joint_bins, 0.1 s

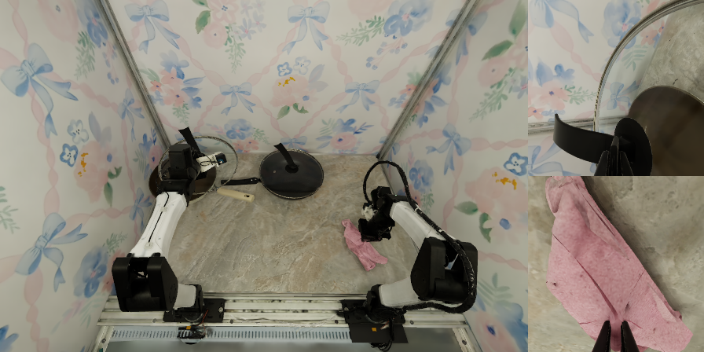R joints -7 86 57 -63 -3 0, 234 -324 70, -4 5 -100, -12 -99 -5, 8. L joints 2 80 71 -14 -1 77, 451 318 291, 91 2 -42, -40 -24 -89, 6. Camera -118 78 882, 63 -1 -77, 1 -100 1

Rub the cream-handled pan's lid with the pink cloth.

128 128 126 130 128 128 0 132 130 127 130 131 129 0
